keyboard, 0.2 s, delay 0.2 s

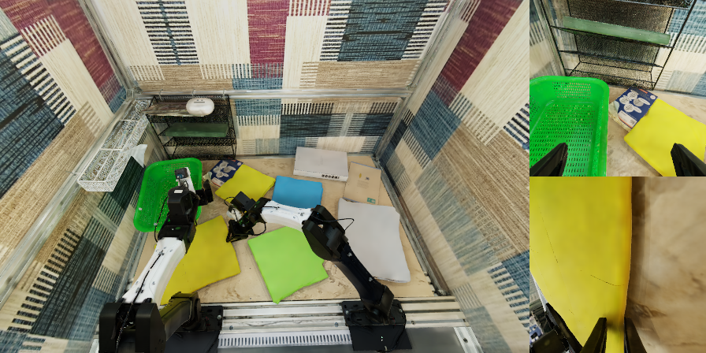R -147 869 378, -61 76 -25, 70 65 28, 17. L -260 644 491, -10 28 95, 99 -9 13, 91. Camera 890, -1 77 63, 100 1 0

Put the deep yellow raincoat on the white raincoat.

R> a1 x17
